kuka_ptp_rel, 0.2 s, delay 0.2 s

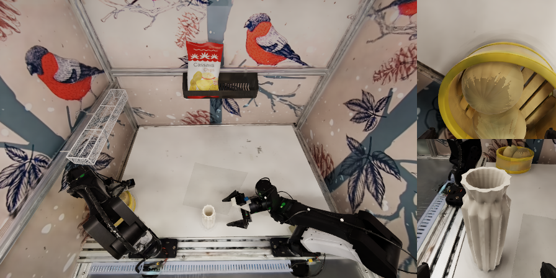R joints 46 66 19 18 -47 -21, 111 -11 141, -12 94 -32, 99 12 -1, 90. L joints 50 80 59 -59 7 113, 187 496 122, 21 6 -98, -87 -44 -21, 86. Camera -111 71 887, 64 -1 -77, -1 -100 0

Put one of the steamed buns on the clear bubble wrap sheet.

L: PTP_REL {A1 -0.63, A2 3.79, A3 -1.63, A4 3.77, A5 0.38, A6 -1.99}
L: GRIP(85.6)
